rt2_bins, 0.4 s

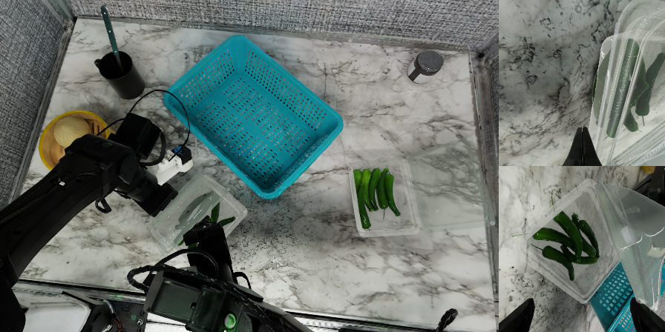R 166 81 123, 51 28 -81, 77 28 58, 91. L 252 193 52, -11 -28 -95, -52 -80 29, 0. Camera 148 -3 756, 28 3 -96, 11 -99 0

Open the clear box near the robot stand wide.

0 129 129 128 128 128 128 1 127 128 128 128 129 128 255
